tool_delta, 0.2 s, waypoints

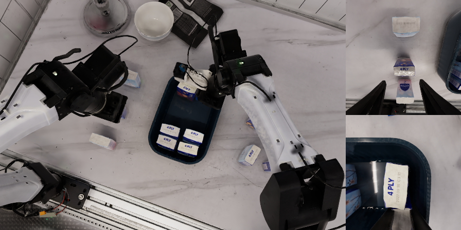R 81 701 222, -32 94 11, 35 1 93, 17. L -169 640 168, 3 99 15, 95 2 -32, 68. Camera 751, 0 98 22, 100 0 0

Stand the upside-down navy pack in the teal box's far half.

R502501496499501499498 L503501508499501503501
